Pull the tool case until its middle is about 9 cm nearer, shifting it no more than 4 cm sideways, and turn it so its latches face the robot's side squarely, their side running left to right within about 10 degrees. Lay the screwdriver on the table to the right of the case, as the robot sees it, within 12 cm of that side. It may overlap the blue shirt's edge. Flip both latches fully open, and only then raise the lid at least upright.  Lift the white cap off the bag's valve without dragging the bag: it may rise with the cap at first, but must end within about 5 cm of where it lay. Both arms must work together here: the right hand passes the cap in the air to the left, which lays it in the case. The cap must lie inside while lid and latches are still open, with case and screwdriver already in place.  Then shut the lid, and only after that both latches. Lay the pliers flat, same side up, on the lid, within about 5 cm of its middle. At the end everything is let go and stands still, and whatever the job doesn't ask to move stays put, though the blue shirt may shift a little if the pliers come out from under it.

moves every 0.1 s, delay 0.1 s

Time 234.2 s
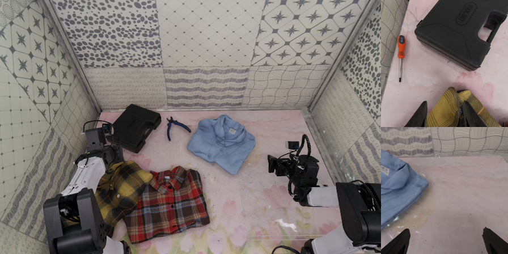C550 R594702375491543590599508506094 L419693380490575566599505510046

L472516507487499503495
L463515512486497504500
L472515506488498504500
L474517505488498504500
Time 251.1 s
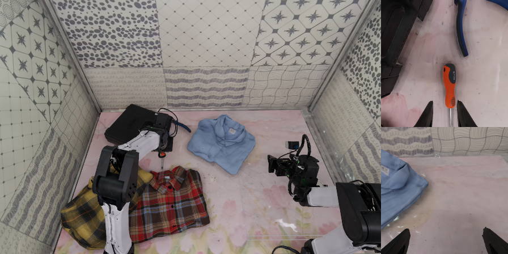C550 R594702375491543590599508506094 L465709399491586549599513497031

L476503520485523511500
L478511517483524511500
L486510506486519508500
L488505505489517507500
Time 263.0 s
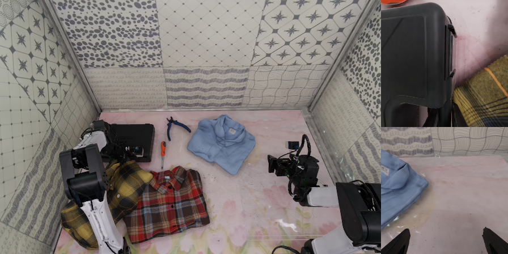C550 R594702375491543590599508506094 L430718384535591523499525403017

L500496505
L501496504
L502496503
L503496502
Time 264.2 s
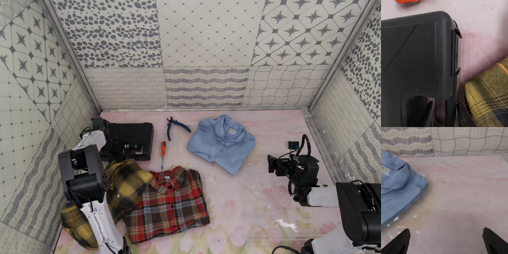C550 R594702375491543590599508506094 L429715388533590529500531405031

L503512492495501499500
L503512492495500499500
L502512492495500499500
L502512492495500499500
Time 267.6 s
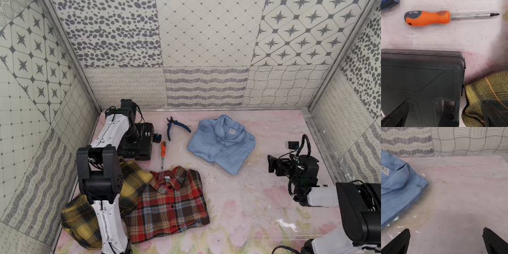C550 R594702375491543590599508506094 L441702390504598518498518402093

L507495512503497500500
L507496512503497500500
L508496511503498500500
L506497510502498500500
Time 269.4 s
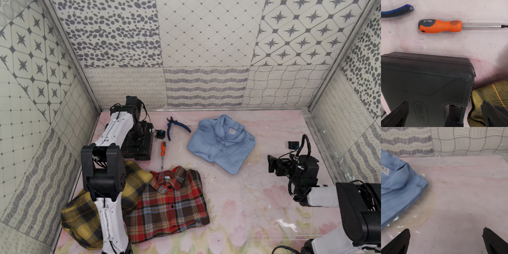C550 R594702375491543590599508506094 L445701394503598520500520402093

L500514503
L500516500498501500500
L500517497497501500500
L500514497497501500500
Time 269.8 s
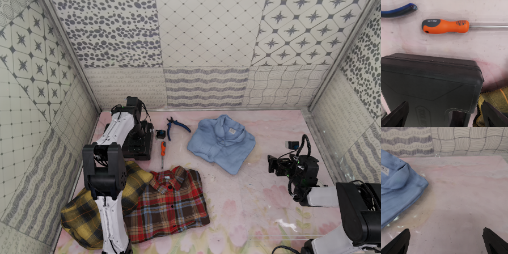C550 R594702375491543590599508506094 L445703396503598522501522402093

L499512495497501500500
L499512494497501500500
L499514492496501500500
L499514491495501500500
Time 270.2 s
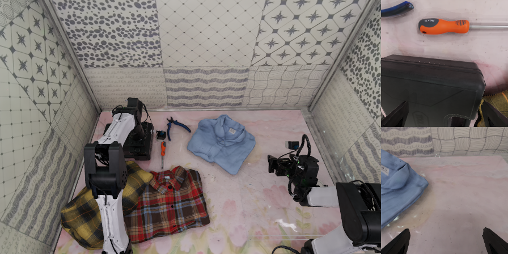C550 R594702375491543590599508506094 L445705396503598521500521402093

L499512492496501500500
L499509493497501500500
L499507493497501500500
L499507493497501500500
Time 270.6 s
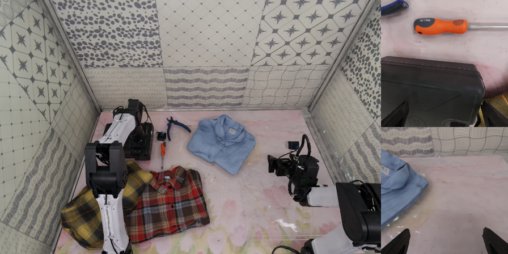C550 R594702375491543590599508506094 L445707395503598519500519402093

L499507493497501500500
L499506494
L499504497
hold
hold
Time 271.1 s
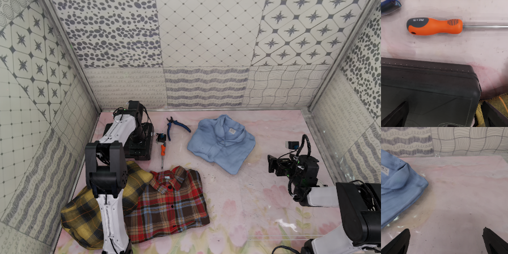C550 R594702375491543590599508506094 L445708394503598517500517402093

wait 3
L500499501501500499500
L501499503
L501498506503500499500
L501497509505500499500
L501497510505500499500
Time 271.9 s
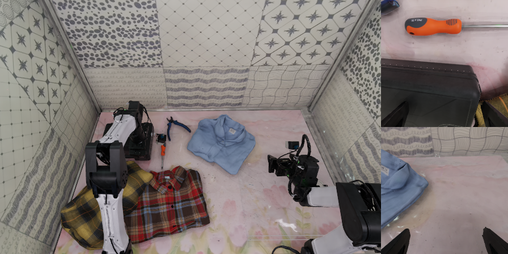C550 R594702375491543590599508506094 L445709394503598517499517402093

L502497510505500499500
L501498508504500499500
L501500505
L501506502
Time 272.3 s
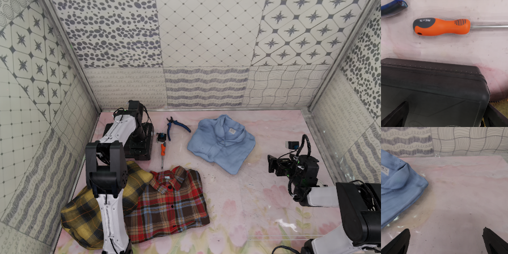C550 R594702375491543590599508506094 L445709396503598520499520402093

L501509501500500499500
L501519495496500499500
L501528489493500500500
L501529488492500500500
L501535483490500500500
L500540479487500500500
L500544476485500500500
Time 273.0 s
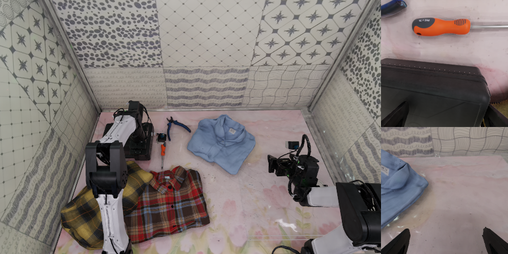C550 R594702375491543590599508506094 L445709396503598521499521402093

L500547474484500500500
L501547475484500500500
L501548472483500500500
L500550469481500500500
L500551466480500500500
L500552464479500500500
L501552462478500500500
L501552461477500500500
L501552461477500500500
L500551461477500500500
L500551461478500500500
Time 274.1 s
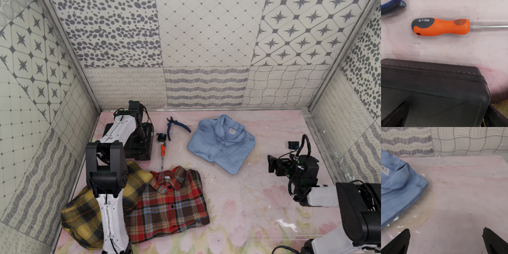C550 R594702375491543590599508506094 L445709396503598520499520402093

L500551461478500500500
L501551461478500500500
L500551461478500500500
L501550461478500500500
L500551461478500500500
L501550461478500500500
L500550461478500500500
L500550461479500500500
L500550460479500500500
L501550460480500500500
L501550460480500500500
L500550460481500500500
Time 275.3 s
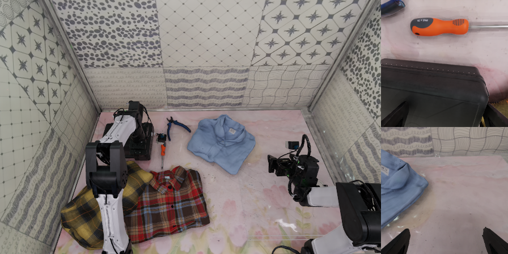C550 R594702375491543590599508506094 L445709395503598520499520402093

L500549463481500500500
L500549465482500500500
L501548466483500500500
L501548466483500500500
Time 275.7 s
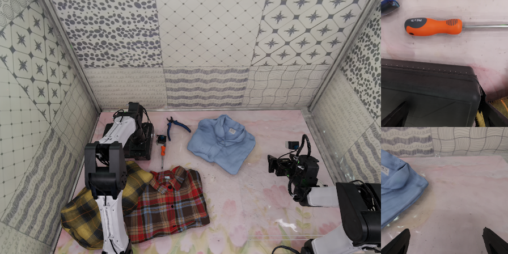C550 R594702375491543590599508506094 L445710394503598519499519402093

L501548467483500500500
L500548468483500500500
L500548468484500500500
L500547468484500500500
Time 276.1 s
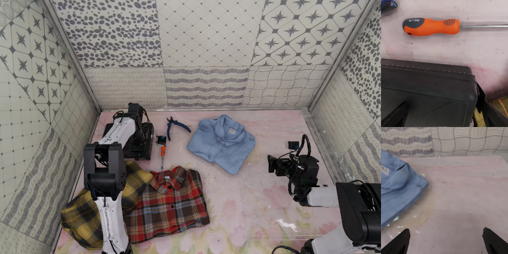C550 R594702375491543590599508506094 L445710393503598520499520402093

L500547468484500500500
L500547469484500500500
L500547469485500500500
L501546470486500500500
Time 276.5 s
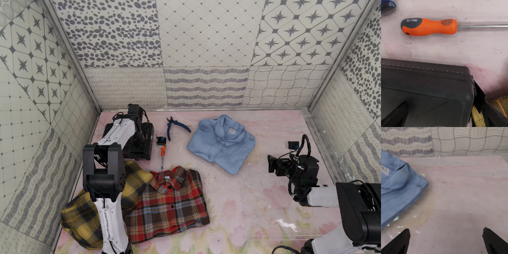C550 R594702375491543590599508506094 L445710392503598521499521402093

L501545472487500500500
L501543474488500500500
L500542475489500500500
L500541477491500500500
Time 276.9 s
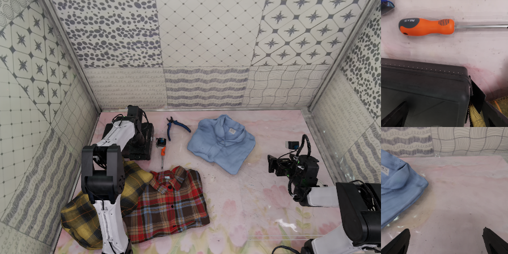C550 R594702375491543590599508506094 L445710391503597523499523403093

L500539479492500500500
L500538481493500500500
L500537483493500500500
L500536484494500500500
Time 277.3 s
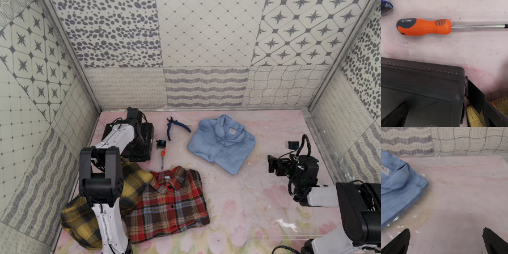C550 R594702375491543590599508506094 L445710390503597526499526403094

L501534485495500500500
L501531487498500500500
L500528489500500500500
L500525492502500500500
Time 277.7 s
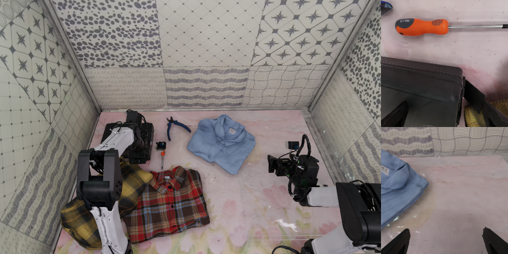C550 R594702375491543590599508506094 L445711389503595530499530405094

L500520493504500500500
L500515493504500500500
L500511493506500500500
L500506495506500500500
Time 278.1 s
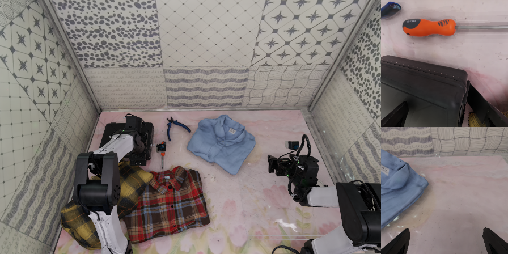C550 R594702375491543590599508506094 L445712390503591540499540409094

L500501496508500500500
L500496497508500500500
L500491498510500500500
L500489496507500500500
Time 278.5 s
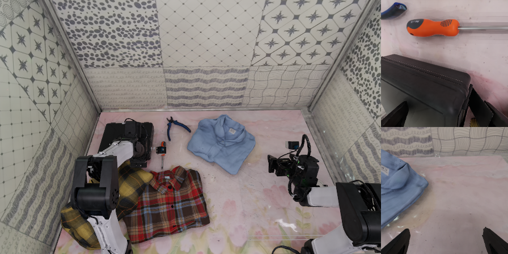C550 R594702375491543590599508506094 L445713390504587549499549413094

L500486496506500500500
L500482493505500500500
L500478490506500500500
L500470495506500500500
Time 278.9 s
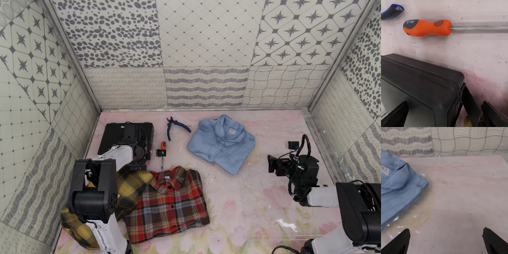C550 R594702375491543590599508506094 L445713387504586550499550414094

L500463504507499500500
L499468514507499500500
L499473519506499500500
L499477521506499500500
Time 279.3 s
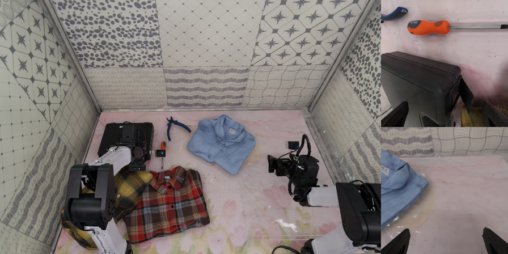C550 R594702375491543590599508506094 L445709386504586551499552414094

L499483519505499500500
L499489515503499500500
L499492513
L499490515503499500500
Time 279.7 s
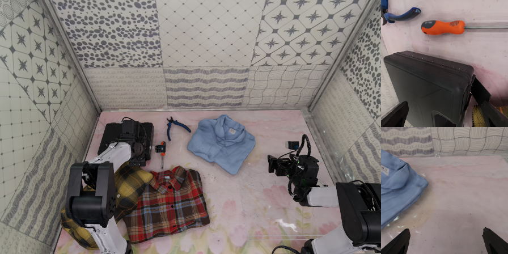C550 R594702375491543590599508506094 L445707390504585553499553415094

L499490517504499500500
L499489515504499500500
L500489512504499500500
L500488510504499500500
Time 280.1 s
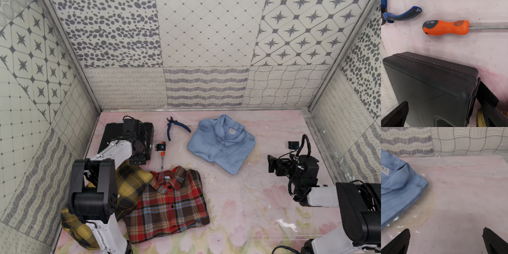C550 R594702375491543590599508506094 L445708392504585552499552415094

L499487509505499500500
L498487509505499500500
L499487509505499500500
L500488509504499500500
L500489508504499500500
L499492506503499500500
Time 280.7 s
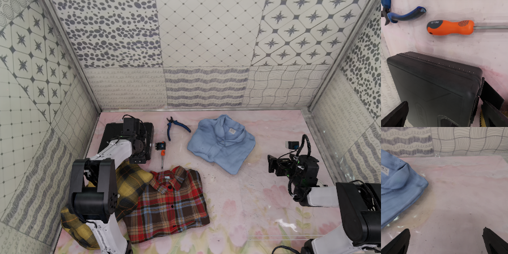C550 R594702375491543590599508506094 L445706393504584554499554416094

L498496502
L499497501
L500497500
L500497500
L500498500
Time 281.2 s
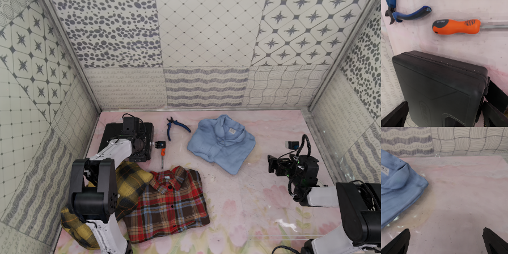C550 R594702375491543590599508506094 L445705394503584555499555416094

L500498500
L500498500
hold
hold
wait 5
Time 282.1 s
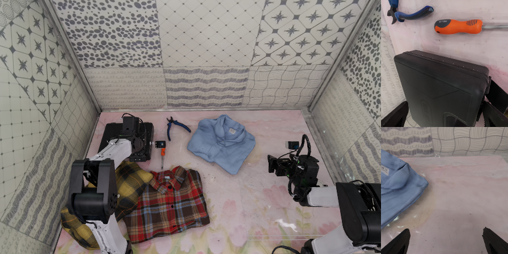C550 R594702375491543590599508506094 L445704394503583556499556417094

hold
L500501502501500500500
L500501505503500500500
L500507504504500500500
L500513501503500500500
L500518495503500500500
L500520491503500500500
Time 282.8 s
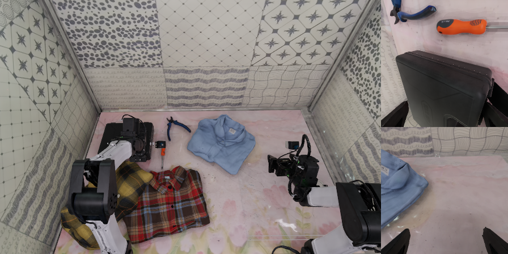C550 R594702375491543590599508506094 L445706395503581558500558419094

L500525484501500500500
L500526480500501500500
L500528476497501500500
L501534469491501500500
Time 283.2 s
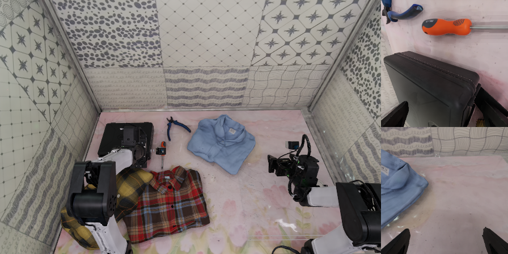C550 R594702375491543590599508506094 L445711391503579561500561421093

L501533464485501500500
L501530461481501500500
L501511461477501500500
L501495462474501500500
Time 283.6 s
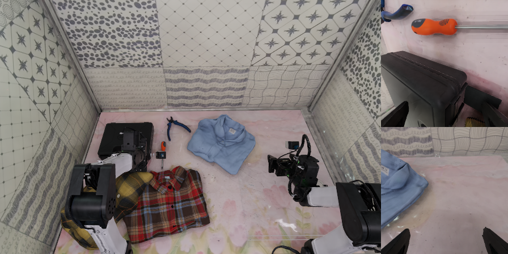C550 R594702375491543590599508506094 L445713387503581559500559419093

L501476476474501500500
L501462490476501500500
L501466504484500500500
L501482510488500500500
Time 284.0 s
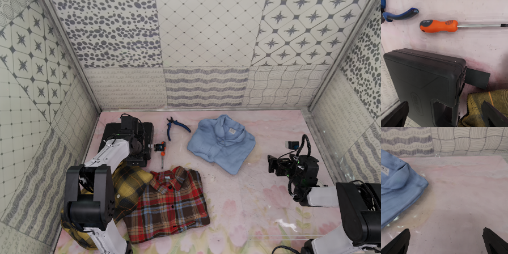C550 R594702375491543590599508506094 L445699388503587548499548413093

L500511497487500500500
L500523490487500500500
L500522487489500500500
L501518491492500500500
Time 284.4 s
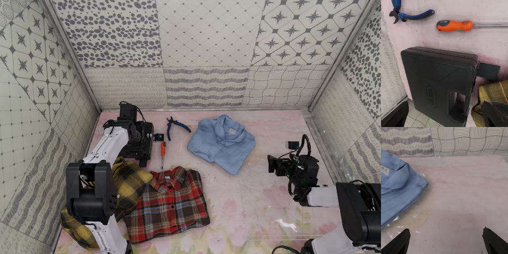C550 R594702375491543590599508506094 L444694391503589545499545411093

L501517493493500500500
L501516494493500500500
L500514495494500500500
L500509497496500500500
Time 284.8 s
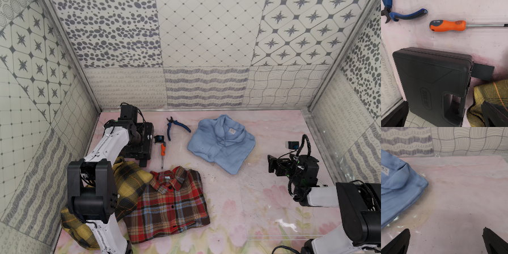C550 R594702375491543590599508506094 L444697389503591541500541409093

hold
L500498501
L500497502
L500498501
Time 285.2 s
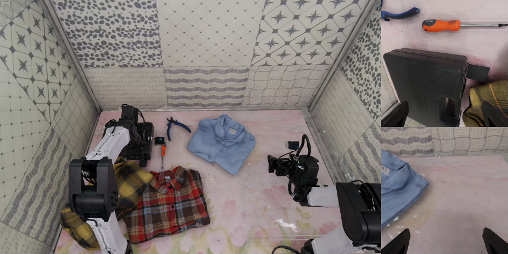C550 R594702375491543590599508506094 L444698388503592538500538408093

hold
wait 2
L494502497497501498500
L488505493494501497500
L476506494492502497500
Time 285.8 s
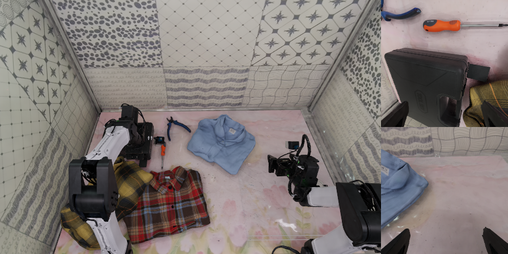C550 R594702375491543590599508506094 L444698388503593538500538407093

L464508495490502497500
L462508496490503497500
L462507496490504498500
L464507495490505498500
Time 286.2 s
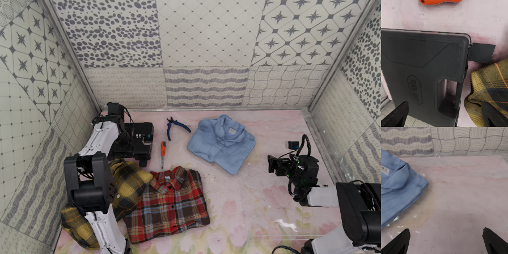C550 R594702375491543590599508506094 L432699389504595531504531405093

L463507496490505498500
L474506494492505498500
L475507495493505498500
L477506495493505498500
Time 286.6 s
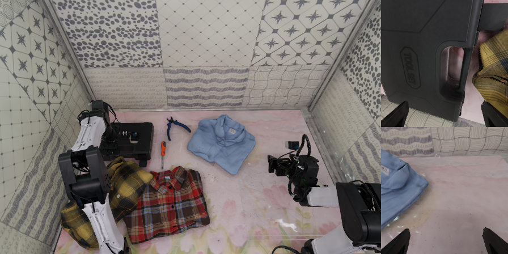C550 R594702375491543590599508506094 L418700391503597525504525403093

L475505499494504498500
L475506497494503498500
L483506494494503498500
L490505496496504498500
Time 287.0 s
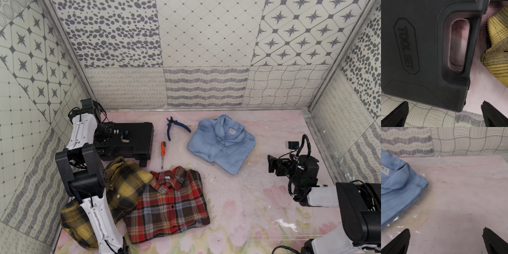C550 R594702375491543590599508506094 L409700392503597522503522402093

L493504498497504499500
L494504500498503499500
L493504501499503499500
L493504500
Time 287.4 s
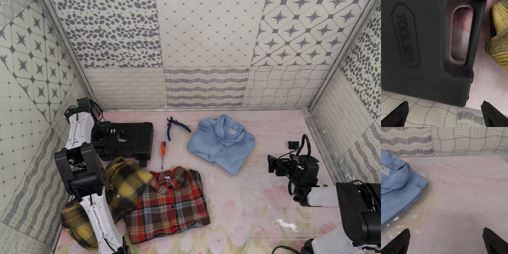C550 R594702375491543590599508506094 L406700393503598521502521402093

L493504500
L493504501499502499500
L495505499
L498505497
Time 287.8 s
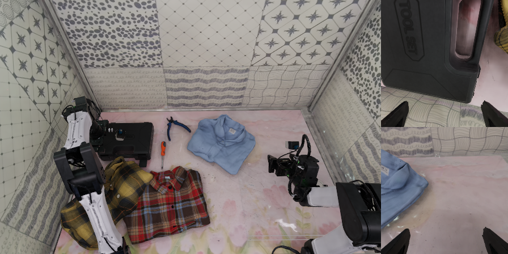C550 R594702375491543590599508506094 L404700395502597522501522403093

L500505497498502498500
L500505497499502498500
L501505497
L501505497498502498500
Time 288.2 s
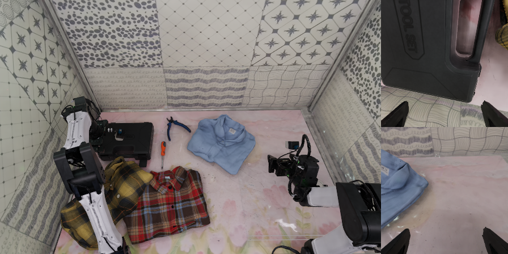C550 R594702375491543590599508506094 L403700395502597522501522403093

L501505497
L501505497
L501502498
hold
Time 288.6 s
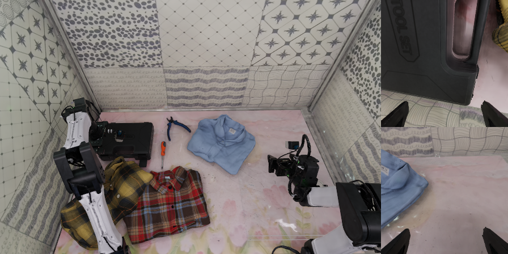C550 R594702375491543590599508506094 L403701394504598521500521402093

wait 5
L500498501
hold
hold
hold
hold
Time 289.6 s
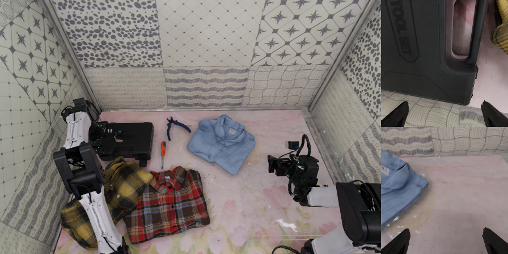C550 R594702375491543590599508506094 L403701394504598520500521402093

hold
L498503502501500501500
L497506504501500502500
L496511504
L497515503499499502500
L497518501
L498521500496499501500
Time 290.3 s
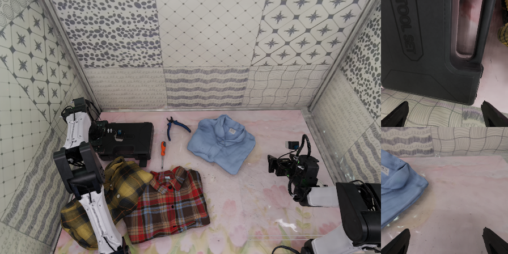C550 R594702375491543590599508506094 L403702395503597523500523403093

L498519499496499501500
L499519497496499500500
L500516497496499500500
L501515496496499500500
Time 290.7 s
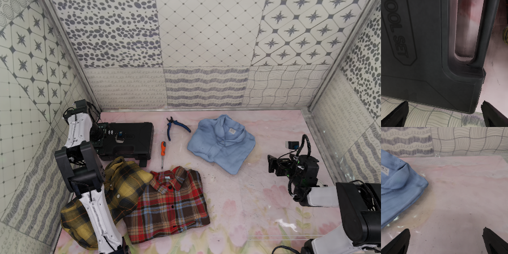C550 R594702375491543590599508506094 L403705395504598520500520402093

L500515496496499500500
L500513496497499500500
L500511497
L500510497
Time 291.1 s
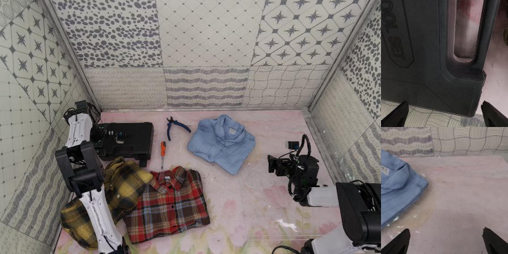C550 R594702375491543590599508506094 L403706395504598519500519402093

L500510497
L500510497
L500510497
L500508498
L500504499
hold
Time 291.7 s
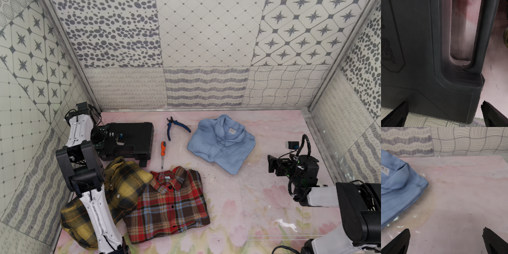C550 R594702375491543590599508506094 L403709394504598517500517402093

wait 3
L500499501
L500498503502500500500
L500497507503500500500
L500497510505500500500
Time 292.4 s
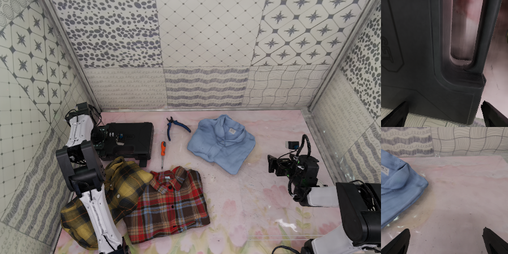C550 R594702375491543590599508506094 L402709395503598518501518402093

L500497510505500500500
L500497510505500500500
L501499507503501499500
L502501504
